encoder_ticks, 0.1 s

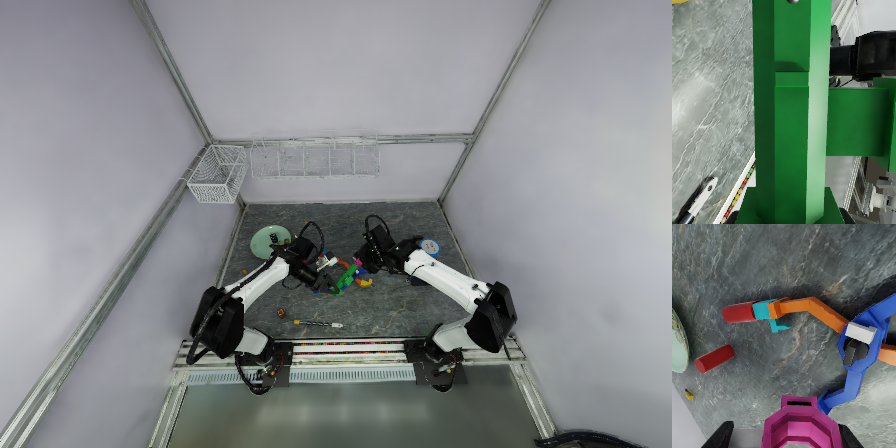R joints 39 85 69 -41 -4 81, 288 -50 166, 38 41 -83, -55 -62 -56, 47. L joints -28 84 56 -51 56 -2, 172 53 153, -31 -79 -53, -37 -41 83, 39. Camera -108 38 889, 62 0 -78, -2 -100 -1
2495,3015,2834,1583,1998,2975,47,1731,3004,2691,1473,2690,2025,39

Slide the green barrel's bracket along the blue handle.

2507,3016,2825,1599,2011,2987,3,1731,3004,2691,1474,2690,2025,0
